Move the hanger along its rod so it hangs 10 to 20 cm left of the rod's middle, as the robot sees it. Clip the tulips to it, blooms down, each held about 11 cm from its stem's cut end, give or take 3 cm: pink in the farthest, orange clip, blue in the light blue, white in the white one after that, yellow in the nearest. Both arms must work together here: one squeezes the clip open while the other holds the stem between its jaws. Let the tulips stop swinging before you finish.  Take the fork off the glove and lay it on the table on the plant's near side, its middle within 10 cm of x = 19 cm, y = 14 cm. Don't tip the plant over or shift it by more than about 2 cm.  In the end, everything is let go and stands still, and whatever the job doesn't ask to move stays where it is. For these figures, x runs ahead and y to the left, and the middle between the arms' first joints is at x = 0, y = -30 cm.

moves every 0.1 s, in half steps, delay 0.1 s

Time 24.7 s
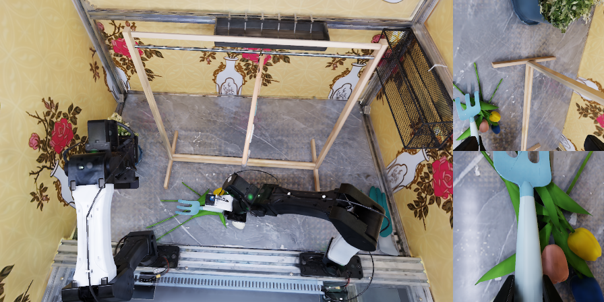C558 R499731333452586517509486599024 L434671347503584555495445584092

R389406551533492542490
R395408551531494542490
R385410547531490540490
R393410549531492540490
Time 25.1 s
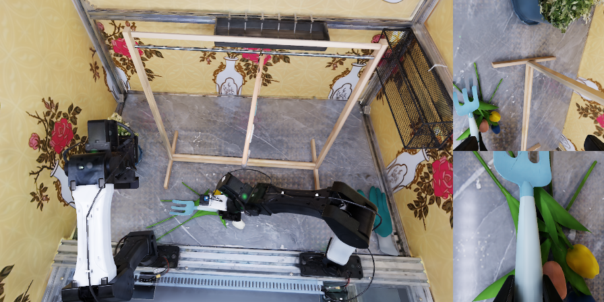C558 R494731334451585517506483598024 L434671347503584555495445584092

R397408547529494540490
R415410544527496540490
R389410547531492540490
R389410547529492540490
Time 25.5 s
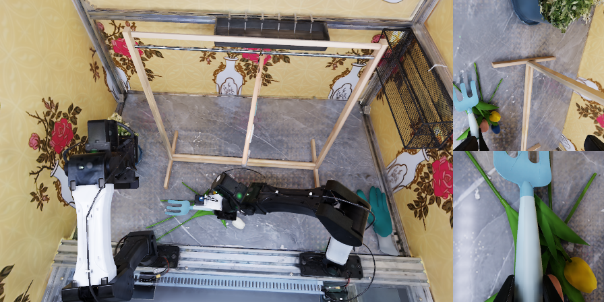C558 R490731335450585518504482598024 L434671347503584555495445584092

R369412547531488540490
R391412543529490540490
R373412544531486538490
R390412541529490538490
